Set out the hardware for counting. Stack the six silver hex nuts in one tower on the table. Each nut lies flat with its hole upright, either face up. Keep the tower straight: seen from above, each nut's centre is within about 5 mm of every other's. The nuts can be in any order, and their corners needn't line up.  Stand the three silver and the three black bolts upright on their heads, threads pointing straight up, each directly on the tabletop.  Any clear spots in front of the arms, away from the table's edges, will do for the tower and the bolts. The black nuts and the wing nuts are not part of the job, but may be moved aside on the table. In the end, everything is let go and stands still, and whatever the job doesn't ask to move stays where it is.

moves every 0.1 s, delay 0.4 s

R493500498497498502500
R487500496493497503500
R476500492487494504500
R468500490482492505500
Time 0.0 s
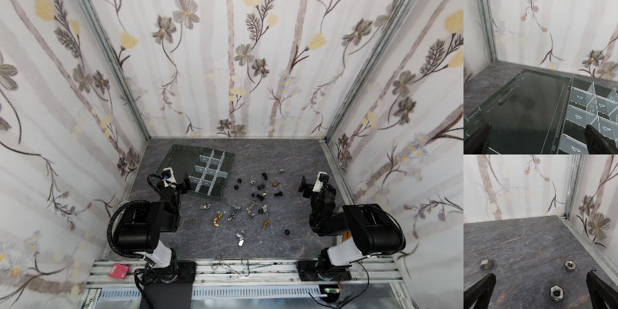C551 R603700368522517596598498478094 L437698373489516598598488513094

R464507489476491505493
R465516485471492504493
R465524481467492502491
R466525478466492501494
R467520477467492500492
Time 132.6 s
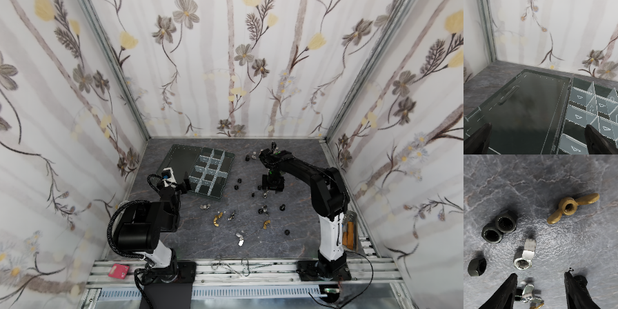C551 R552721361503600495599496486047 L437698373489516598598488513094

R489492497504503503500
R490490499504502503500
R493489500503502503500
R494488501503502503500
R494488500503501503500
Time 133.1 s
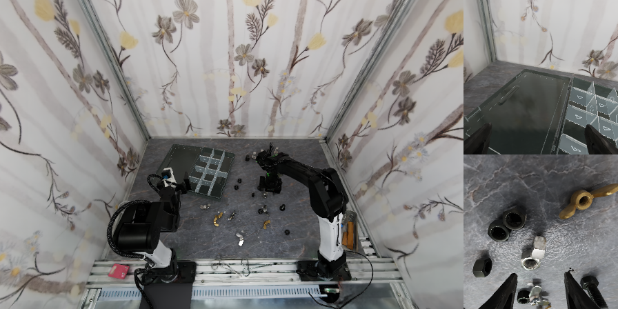C551 R549722360503600495599497484047 L437698373489516598598488513094

R494488500503501503500
R495489500503501502500
R496492500
R498497500
hold
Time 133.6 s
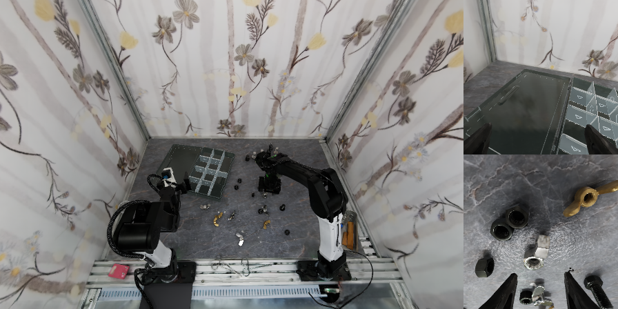C551 R548722359502600496599497483047 L437698373489516598598488513094

hold
hold
R499506499500500500489
R497511499500500500489
R497517499499500500493
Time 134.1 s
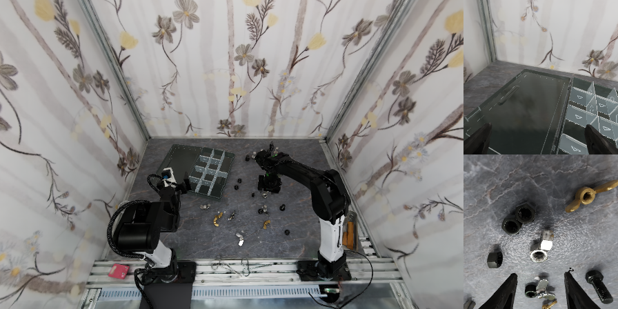C551 R547719359500600499598499482047 L437698373489516598598488513094

R497518500
R499520501
R500521500
R500521500
R501522499
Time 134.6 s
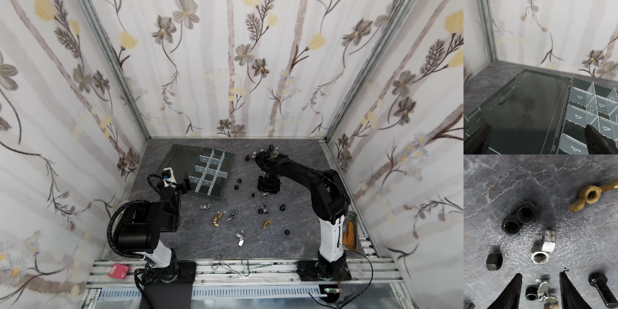C551 R546721359500600500598500482037 L437698373489516598598488513094

R502522498
R502522496
R502520496
R502517497
R502514498
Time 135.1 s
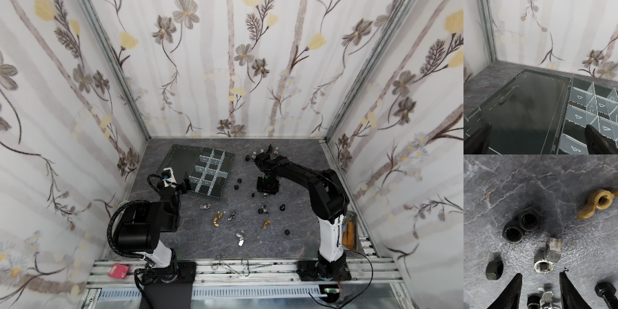C551 R546724360499600501598502482037 L437698373489516598598488513094

R501513498
R502513497497500498500
R502513497497500498500
R502511497
R501506498
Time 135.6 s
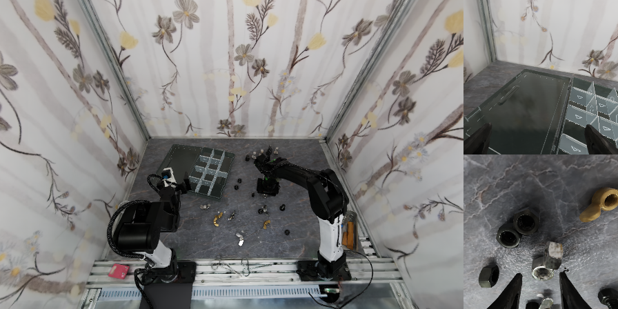C551 R546726360498600501598502482037 L437698373489516598598488513094

hold
hold
hold
R500500500500500500464
R500500500500500500464
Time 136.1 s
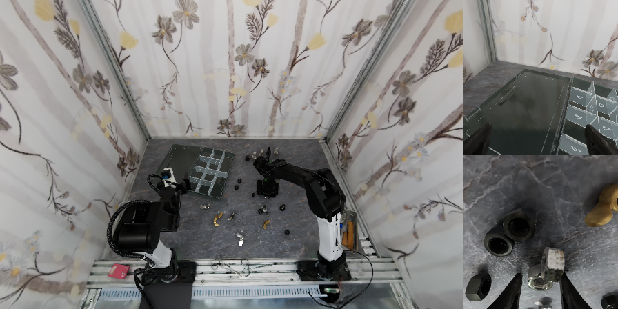C551 R546729359500600498598500482037 L437698373489516598598488513094

R500500500500500500478
R500500500500500500478
R500500500500500500478
R500491500
R500483500
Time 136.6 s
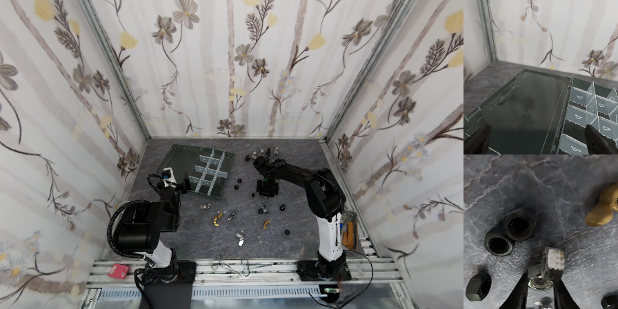C551 R546729359500600498598500482023 L437698373489516598598488513094

R500470500
R499457502
R511446510502497501490
R525440516502494501490
R537446519502492501490
R545454521501490501490
R545463518500488500490
R531471511500489500490
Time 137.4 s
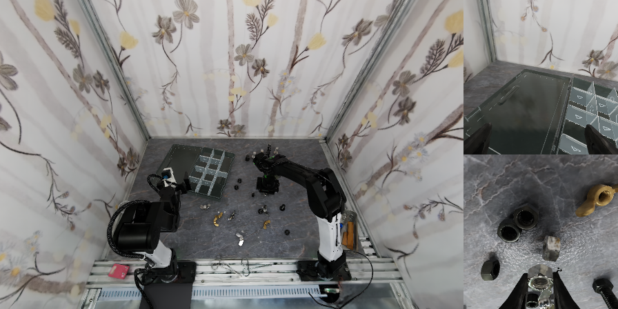C551 R547722360501600497599499483023 L437698373489516598598488513094

R530478513501488500490
R534485515500487500490
R538488519500486500490
R543491523500487500490
R544494523500486500490
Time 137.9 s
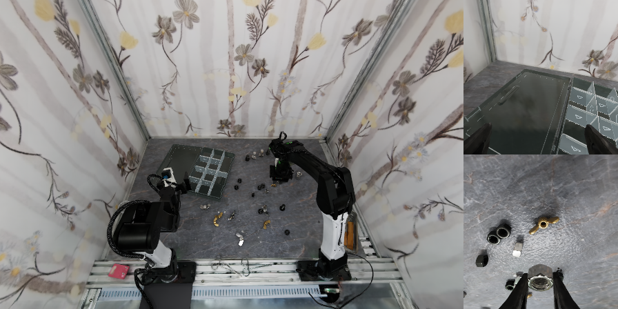C551 R561710368500600497599500490023 L437698373489516598598488513094

R542495521499485500490
R542497521500485500490
R540499520500485500490
R537500517499486499490
R529499514499488499490
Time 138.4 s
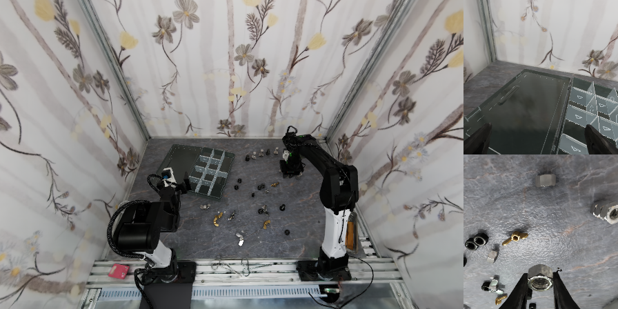C551 R575708376500600497600500502023 L437698373489516598598488513094

R524500511499490499490
R521501508500491499490
R520502507500493499490
R519501507500494499490
R517500508501495499490
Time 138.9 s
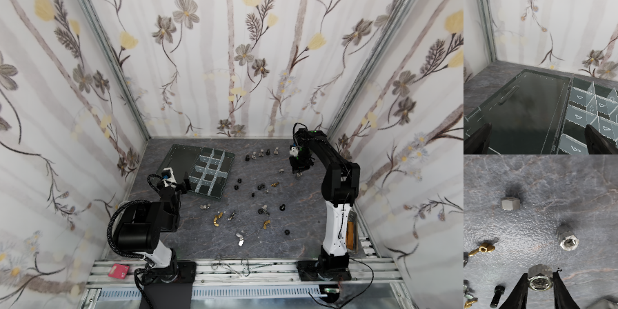C551 R588710384500600497599501515023 L437698373489516598598488513094

R516499508501496499490
R513498506501497499490
R511499505
R509501503
R508503503
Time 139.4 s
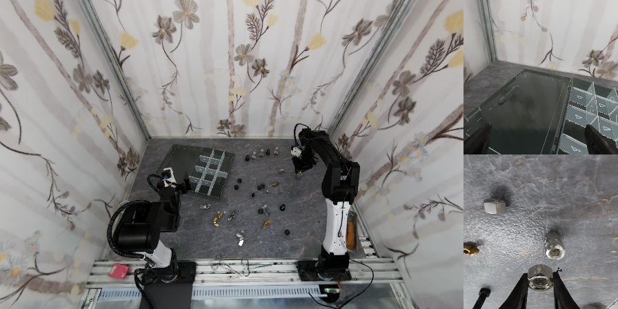C551 R593713386500600496598501521023 L437698373489516598598488513094

R508503503
R508502501
R508501501
R508501500
R508501500
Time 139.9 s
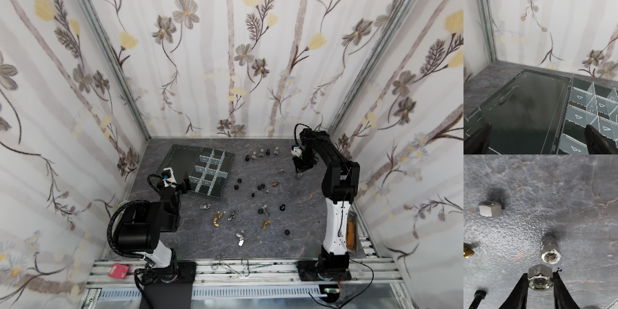C551 R594714388500600496597501523023 L437698373489516598598488513094

R508501500
R508501500
R505501500
R502501500
hold
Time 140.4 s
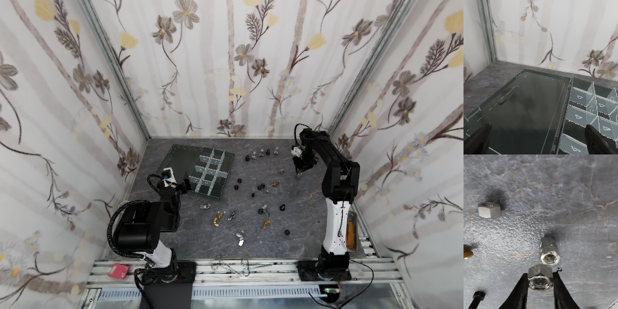C551 R594714388500600497597501523023 L437698373489516598598488513094

hold
hold
R500503500
R502506500
R502506500
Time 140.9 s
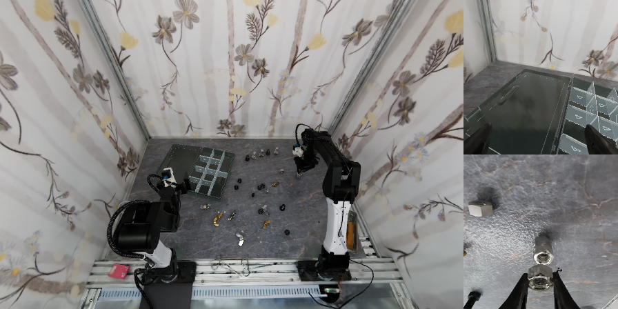C551 R596714388501600497597500523023 L437698373489516598598488513094

R502507501
R502507502
R502509501
R502506500
R501503501
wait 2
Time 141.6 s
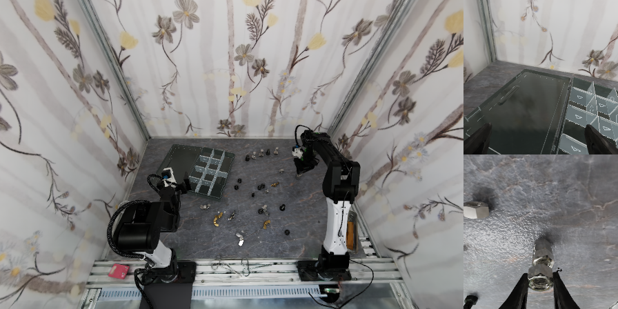C551 R596717388501600496597500524023 L437698373489516598598488513094

hold
hold
R501500500500500500514
R501500500500500500514
R501500500500500500512
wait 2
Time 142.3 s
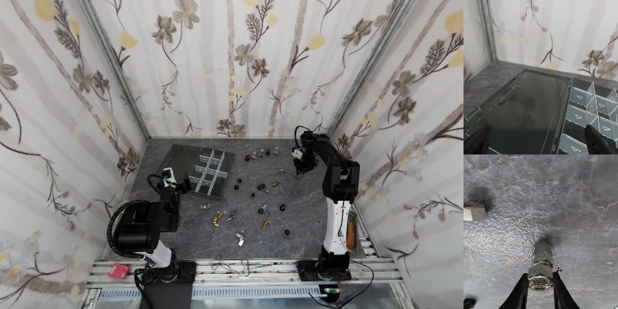C551 R596718388501600496597500524023 L437698373489516598598488513094

hold
R500489500
R500479500
R492469497499496500500
R484463493498492500500
R472473484495486499500
R462484477492480498500
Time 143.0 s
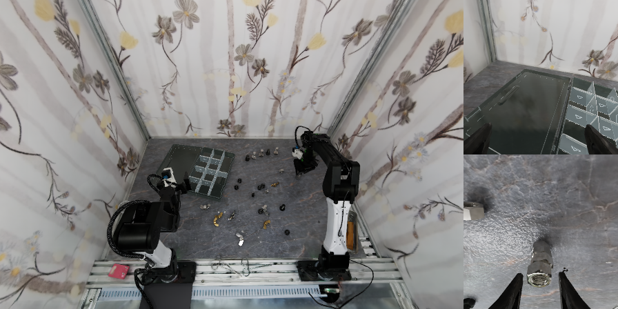C551 R596718388501600496597500524035 L437698373489516598598488513094

R454490473491476497500
R453491473491474497500
R457491473493475496506
R460491473493475496506
R461492473495475496506
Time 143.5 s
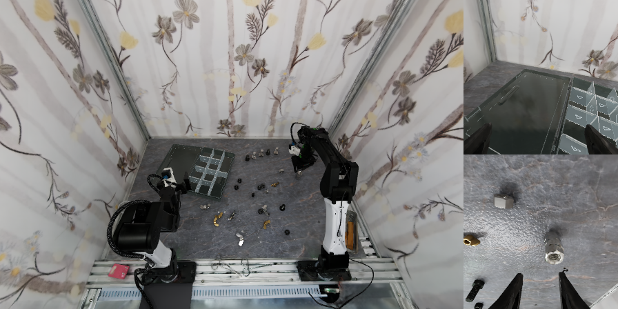C551 R590710386502600494593500536035 L437698373489516598598488513094

R461491472496474497500
R462496472495475496505
R463497475496475495500
R473495482498482496500
R479501483497484495500
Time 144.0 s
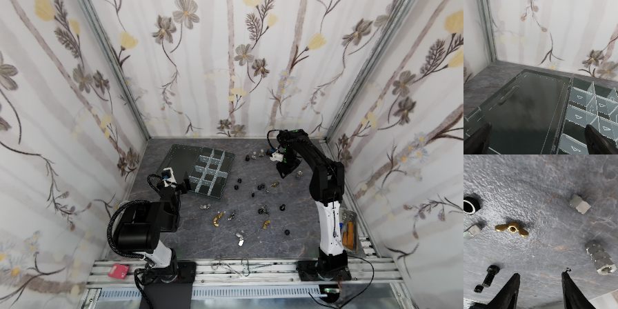C551 R572711379509599488577501564042 L437698373489516598598488513094

R484507484496487494500
R486510485496488494500
R485513485495489494500
R488512487496491495500
R491509490497493496500
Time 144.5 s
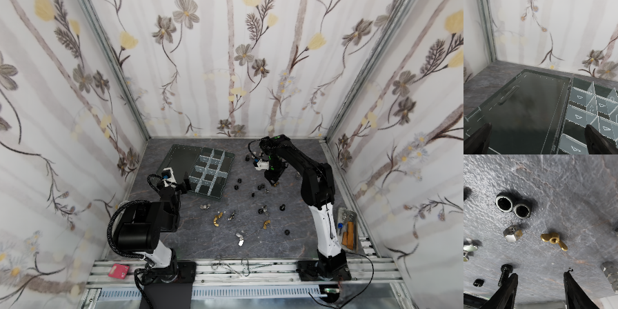C551 R559713372517598488557500582046 L437698373489516598598488513094

R493506491498494497500
R493506492498495497500
R492507492498495497500
R492508492498494497500
R492507492498494498500
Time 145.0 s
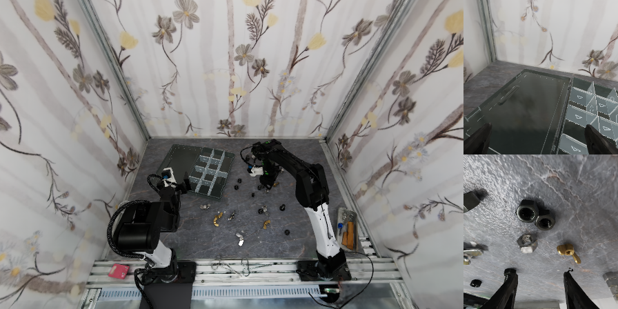C551 R554717369523596487548500588046 L437698373489516598598488513094

R494505492498495498500
R496503493498497498500
R497502494498498498500
R498502494
R498501494
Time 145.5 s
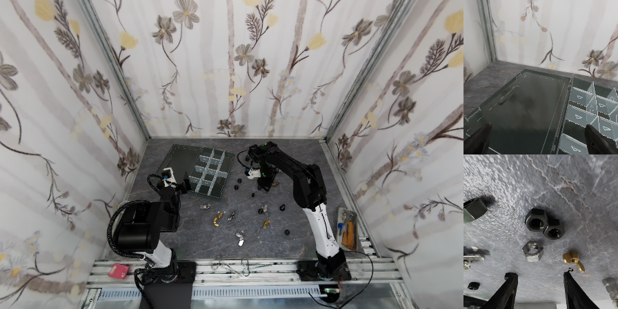C551 R552719368526596488544500590046 L437698373489516598598488513094

R497500494
R498499495
R499499495
R501499496
R502499497
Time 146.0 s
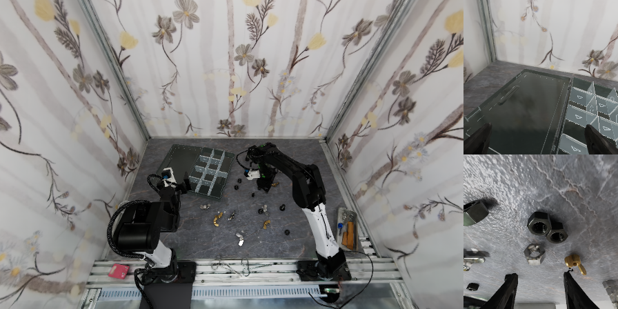C551 R551720368526596488542500591046 L437698373489516598598488513094

R502500498
hold
hold
hold
hold
